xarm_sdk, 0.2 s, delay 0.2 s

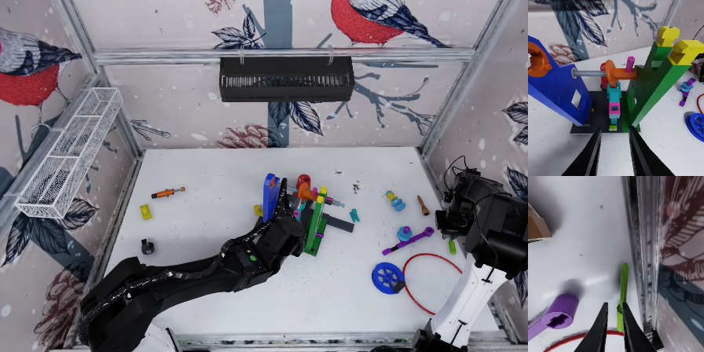R 346 -512 23, -5 -17 -98, -23 -96 18, 20. L 302 -4 179, 81 -35 -48, -40 -92 1, 35. Camera -126 71 876, 65 0 -76, -1 -100 0
right.set_servo_cartesian([345.7, -512.0, 22.5, 169.7, 0.7, -13.6])
right.set_gripper_position(179)
left.set_servo_cartesian([301.6, -4.4, 178.9, 179.2, -61.4, -22.6])
left.set_gripper_position(321)

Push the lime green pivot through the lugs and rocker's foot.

right.set_servo_cartesian([351.9, -513.4, 32.3, 169.3, -1.2, -13.7])
right.set_gripper_position(187)
left.set_servo_cartesian([301.6, -4.6, 179.2, 179.2, -61.4, -22.6])
left.set_gripper_position(325)
